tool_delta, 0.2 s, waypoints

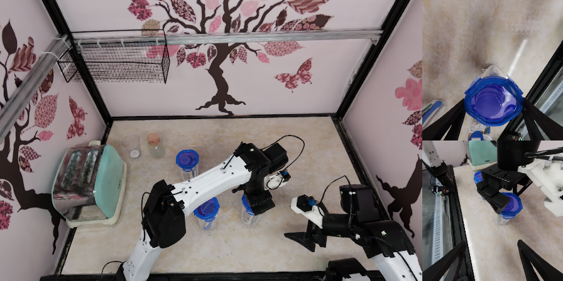R 216 694 267, -75 58 31, 38 0 92, 83. L 125 731 355, 15 99 4, 36 -1 -93, 86. Camera 882, -2 77 64, 100 2 0

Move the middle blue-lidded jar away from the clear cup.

R500500500500500500499 L507499495501504500490
